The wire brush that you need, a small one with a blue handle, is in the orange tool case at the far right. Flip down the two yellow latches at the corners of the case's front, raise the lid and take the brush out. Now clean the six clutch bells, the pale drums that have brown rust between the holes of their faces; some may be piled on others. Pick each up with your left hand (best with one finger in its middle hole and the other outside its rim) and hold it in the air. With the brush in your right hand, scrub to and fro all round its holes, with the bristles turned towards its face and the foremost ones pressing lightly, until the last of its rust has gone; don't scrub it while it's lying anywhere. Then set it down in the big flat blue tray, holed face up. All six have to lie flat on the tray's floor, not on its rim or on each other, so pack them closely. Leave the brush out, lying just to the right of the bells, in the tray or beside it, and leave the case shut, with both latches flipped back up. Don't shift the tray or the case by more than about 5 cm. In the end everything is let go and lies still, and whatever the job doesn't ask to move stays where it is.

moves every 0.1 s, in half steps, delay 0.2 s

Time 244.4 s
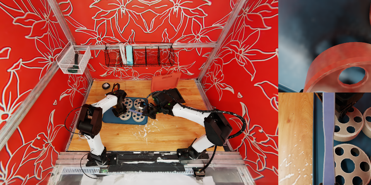C551 R502686347426566510513500599012 L459710358500600502584499555041

L499522486493500502490
L499522486493500502490
L500522484493500502490
L499518486493500502490
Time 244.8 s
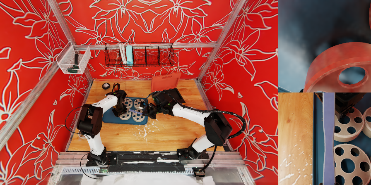C551 R502686347426566510513500599012 L459710358500600503584498555041

L499512492
L500504497
hold
hold
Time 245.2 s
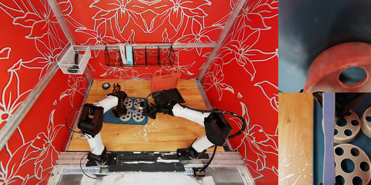C551 R502686347426566510513500599012 L459713357500600500584500555041

L498502499500500500520
L498502499500500500520
L500502497500500500516
L498502496
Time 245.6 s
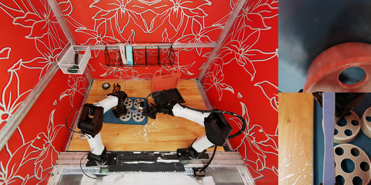C551 R502686347426566510513500599012 L459713357500600501584500555051

L498502493
L498502493
L497456495497502500500
L495408496
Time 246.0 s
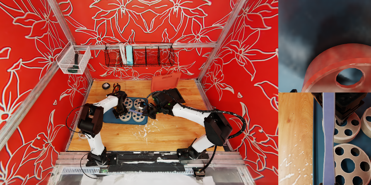C551 R502686347426566510513500599012 L460713357500600501584499555059

L479396503500520500500
L465402508504536498500
L449440499500548500500
L440470497496554502500
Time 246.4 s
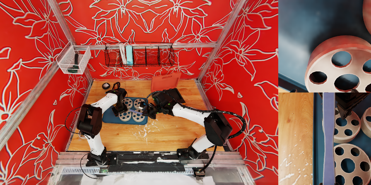C551 R502686347426566510513500599012 L459702358500600502587499550059

L442482504499560502500
L447482511502564501500
L447484514503564500500
L447484514503566500500
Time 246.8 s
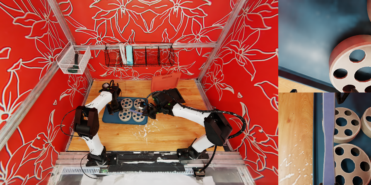C551 R502686347426566510513500599012 L450700358499600499595501532059

L446484515506566499500
L446484518506566499500
L448486519506566499500
L447486521506566499500
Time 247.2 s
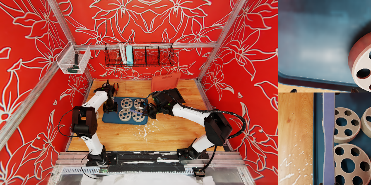C551 R502686347426566510513500599012 L441700359499600499600501502059

L447486524506566499500
L447488524504564501500
L445490522503564500500
L445494519502566501500
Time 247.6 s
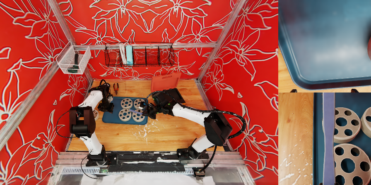C551 R502686347426566510513500599012 L433700360499600500597500478059

L445496519502566501500
L445496519502566501500
L445496519502566501500
L444494518502564501500
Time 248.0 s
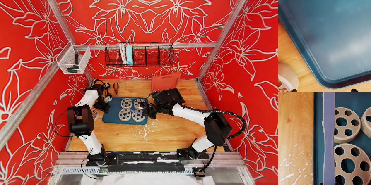C551 R502686347426566510513500599012 L424700363500600501586501449059

L444494518502564501500
L444494518502564501500
L444496518502566501500
L443496515500566500500
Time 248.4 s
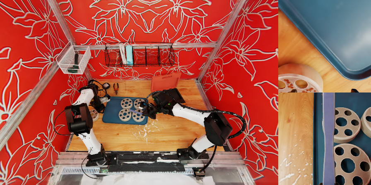C551 R502686347426566510513500599012 L416700365499600501569501428059

L443496515499566502500
L445496514499564502500
L449496512500562500500
L454496509500556500500
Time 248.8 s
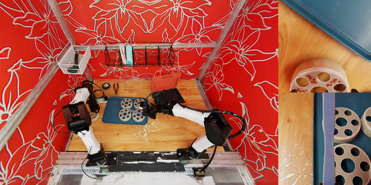C551 R502686347426566510513500599012 L407700367499600501546502411059

L461496509500548500500
L474496507498536499500
L479498506498530499500
L481498505498526499500
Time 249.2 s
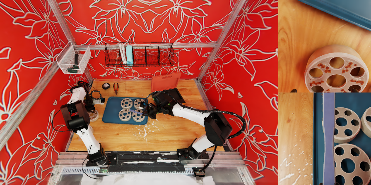C551 R502686347426566510513500599012 L401700368499600502526502403059

L478498505498524499500
L475498505498524499500
L475498505498524499500
L477498502498522499500
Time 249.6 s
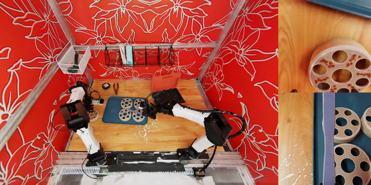C551 R502686347426566510513500599012 L399700369499600502516502401059

L484498500498516499500
L490496500498512499500
L493496502498508499500
L493496502
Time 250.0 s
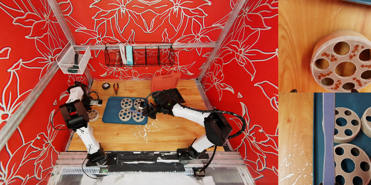C551 R502686347426566510513500599012 L397700369499600501509502400059

L493498502
L494498501
L494500501
hold
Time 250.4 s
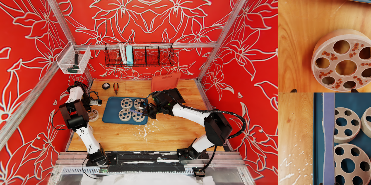C551 R502686347426566510513500599012 L397700369499600501506501400059

hold
hold
hold
hold
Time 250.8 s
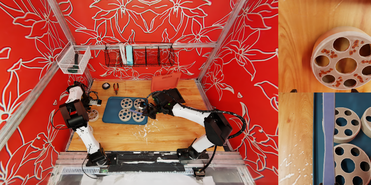C551 R502686347426566510513500599012 L396700369499600501506501400059

hold
L504520501
L507538501
L507542501
L508548499
L505542504
L505540504
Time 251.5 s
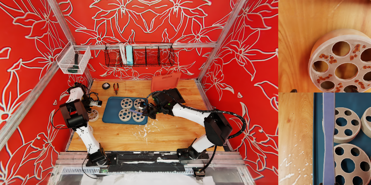C551 R502686347426566510513500599012 L396703369499600500506500400059

L506530502
L506528502
L507526501
L507530498
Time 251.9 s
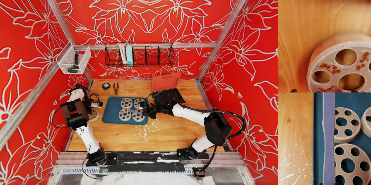C551 R502686347426566510513500599012 L396708369499600501506501400059

L507532498
L507532498
L508526499
L507520498
